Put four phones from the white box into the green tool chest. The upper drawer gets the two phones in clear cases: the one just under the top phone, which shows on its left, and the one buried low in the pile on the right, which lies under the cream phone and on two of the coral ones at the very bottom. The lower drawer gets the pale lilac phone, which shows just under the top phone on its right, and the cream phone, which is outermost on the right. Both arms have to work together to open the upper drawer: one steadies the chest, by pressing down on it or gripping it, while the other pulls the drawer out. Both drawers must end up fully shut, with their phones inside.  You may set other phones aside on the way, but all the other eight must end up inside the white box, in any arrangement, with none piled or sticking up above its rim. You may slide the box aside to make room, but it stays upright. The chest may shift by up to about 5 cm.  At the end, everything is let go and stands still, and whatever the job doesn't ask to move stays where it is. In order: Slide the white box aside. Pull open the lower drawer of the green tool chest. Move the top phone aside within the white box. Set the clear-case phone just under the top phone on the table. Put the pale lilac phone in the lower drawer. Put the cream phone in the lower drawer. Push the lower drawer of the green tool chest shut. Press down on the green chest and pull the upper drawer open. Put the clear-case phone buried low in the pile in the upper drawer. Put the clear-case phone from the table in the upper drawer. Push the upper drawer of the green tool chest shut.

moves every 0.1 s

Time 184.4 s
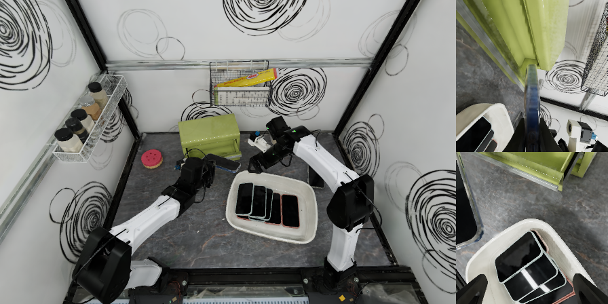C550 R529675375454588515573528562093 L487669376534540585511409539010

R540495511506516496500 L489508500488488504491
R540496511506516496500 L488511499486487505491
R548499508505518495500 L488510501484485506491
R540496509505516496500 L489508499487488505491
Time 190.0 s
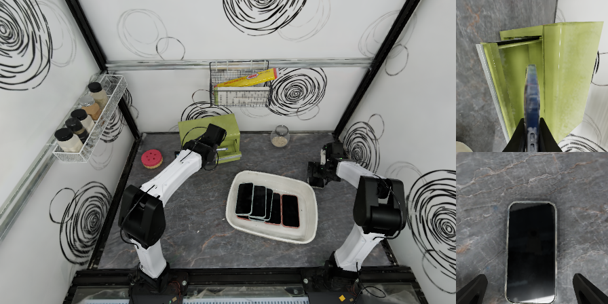C550 R606707390510587547598500479093 L475672392483572567490431572010

hold
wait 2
R500513503 L498508507500499499491
R501525507499501500500 L496515514500498498491
R501536507 L494523520500497497491
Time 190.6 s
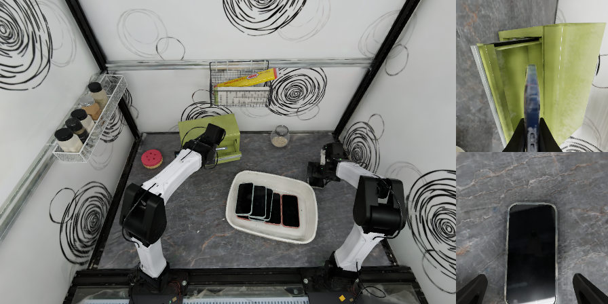C550 R606709391510587549598500479093 L474674395482572567488431571010

R501545506 L494526523501497497491
R501537502 L496524522501498497491
R500522503 L498522519501499497491
R501509505 L499516512
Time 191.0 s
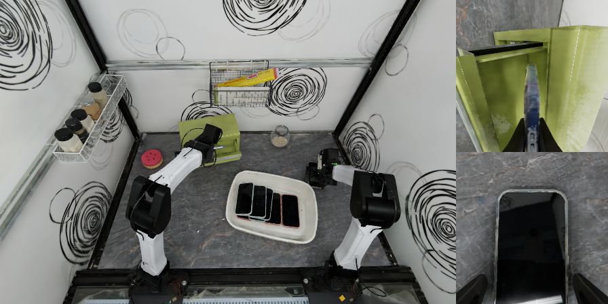C550 R606717391510588547598500479093 L472681402482572567484431571010

R501507505 L500514510
R500508502 L500512509
R500509501 L500513509
R500509500 L500512506
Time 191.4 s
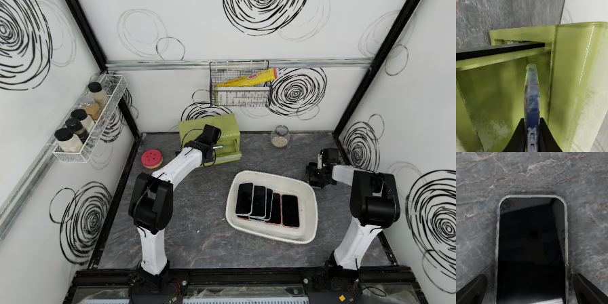C550 R606718392510587548598500479093 L471685405482572567484431570010

R501507500 L500509505
R501503500 L500506505
L500507506
L499508506
